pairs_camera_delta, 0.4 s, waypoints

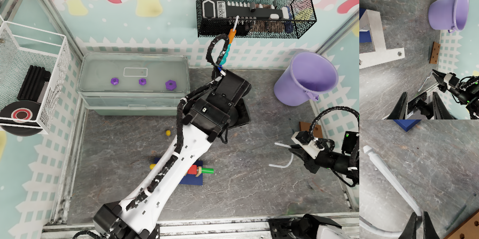R 426 112 661, -40 -14 91, 66 -73 18, 7. L 185 -6 542, 63 4 78, 74 -31 -59, 29. Camera 750, 7 -40 -91

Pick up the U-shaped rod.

R: position x=-39 y=-38 z=-50 rotation rx=+16.9 ry=-10.3 rz=+4.2 grip=-7 | L: position x=+4 y=+34 z=-19 rotation rx=-16.6 ry=+10.0 rz=+0.3 grip=-1
